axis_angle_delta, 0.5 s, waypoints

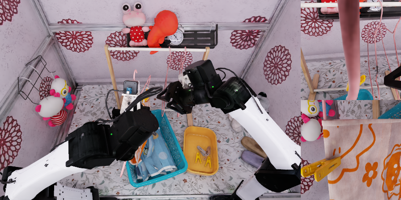R 270 5 399, 38 66 -64, -12 -66 -74, 51. L 211 98 467, 96 -13 -26, -14 -99 0, 4. Camera -130 61 886, 64 -1 -77, -2 -100 -1

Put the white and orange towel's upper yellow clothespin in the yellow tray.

right position: 0.9 0.9 1.1; rotation: 0.73 -0.68 0.01 3.5; gripper: 5.2
left position: 0.0 0.0 0.0; rotation: 0.57 -0.36 0.74 0.2; gripper: 0.0
